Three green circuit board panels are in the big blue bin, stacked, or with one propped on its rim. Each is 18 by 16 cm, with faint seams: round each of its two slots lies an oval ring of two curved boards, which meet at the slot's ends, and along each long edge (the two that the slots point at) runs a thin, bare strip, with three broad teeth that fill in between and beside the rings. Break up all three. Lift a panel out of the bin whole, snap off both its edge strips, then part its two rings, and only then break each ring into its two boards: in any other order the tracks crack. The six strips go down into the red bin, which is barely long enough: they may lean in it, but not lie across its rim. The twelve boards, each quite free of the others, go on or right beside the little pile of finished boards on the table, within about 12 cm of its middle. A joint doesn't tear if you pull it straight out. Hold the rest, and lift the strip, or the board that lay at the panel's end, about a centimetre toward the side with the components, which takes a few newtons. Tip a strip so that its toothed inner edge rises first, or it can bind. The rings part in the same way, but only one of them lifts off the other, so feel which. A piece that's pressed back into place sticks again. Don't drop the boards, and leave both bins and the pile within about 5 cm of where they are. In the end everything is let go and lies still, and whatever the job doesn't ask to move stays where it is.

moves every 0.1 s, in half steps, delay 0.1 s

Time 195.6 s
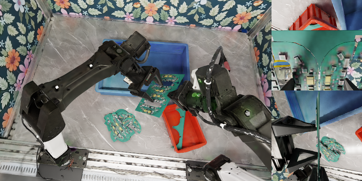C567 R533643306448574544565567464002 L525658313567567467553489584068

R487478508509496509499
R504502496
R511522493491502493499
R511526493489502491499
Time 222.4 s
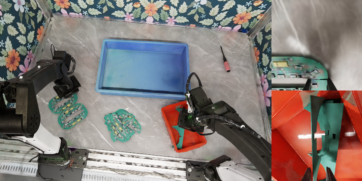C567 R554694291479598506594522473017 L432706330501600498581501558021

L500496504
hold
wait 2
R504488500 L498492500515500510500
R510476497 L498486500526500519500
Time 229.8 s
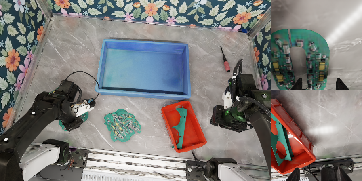C567 R584670286500600500596500473049 L438702294500600497559497419047

L501500506
L501498506
L500498504
hold
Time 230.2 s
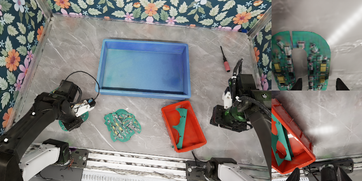C567 R584670286500600500596500473049 L439702295500600499559499419047

hold
hold
hold
L498512496500504502500
L497522492500508502500
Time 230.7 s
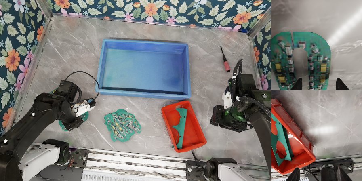C567 R584670286500600500596500473049 L439702295500600499558499419047

L497520494500508500500
L500510500
L501500508
L501500506
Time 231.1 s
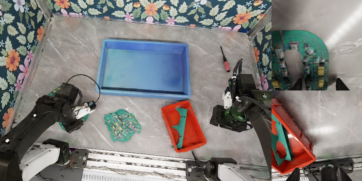C567 R584670286500600500596500473049 L438705294500600499555499417047

L500504502
L500510502
L500516500
L500518500
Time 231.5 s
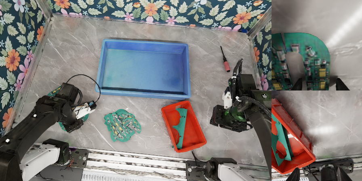C567 R584670286500600500596500473049 L438706294500600500555500416047

L500512500
L500510500
L500510498498498500478
L500510498498498500478
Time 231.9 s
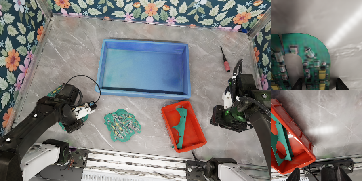C567 R584670286500600500596500473049 L438706294500600500555500416038

L500510498496498500487
L500506496496498500493
L500506496496498500493
L500506496496498500493
L500494498
L500482500
L500462500
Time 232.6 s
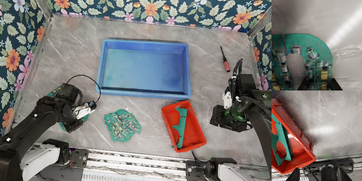C567 R584670286500600500596500473049 L438706294500600499555500416033

L500442504
L503436506
L500444500
L499464492
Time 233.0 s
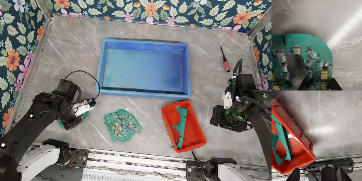C567 R584670286500600500596500473049 L439698296500600501555501416033

L497480490
L499488494
L500488498
L500488502
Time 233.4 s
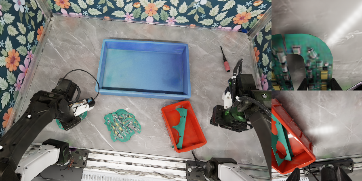C567 R584670286500600500596500473049 L438697294499600498555499416033

L500488504
L502490504
L502494502
hold
